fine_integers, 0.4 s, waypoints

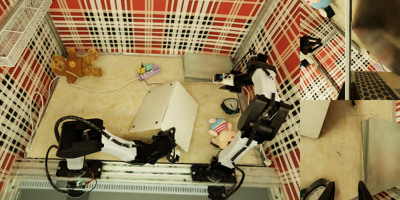R 401 -366 173, 41 39 -83, 91 -6 42, 34. L 166 -111 121, 78 -54 -31, 17 67 -72, 5. Camera -161 3 892, 53 -1 -85, 3 -100 3
40088,-36578,17343,20739,21420,9131,3353,16585,-11111,12096,-2631,20018,-9796,493

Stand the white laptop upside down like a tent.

40095,-36583,17351,20735,21420,9133,3356,17822,-11007,10888,-1920,19638,-7303,0
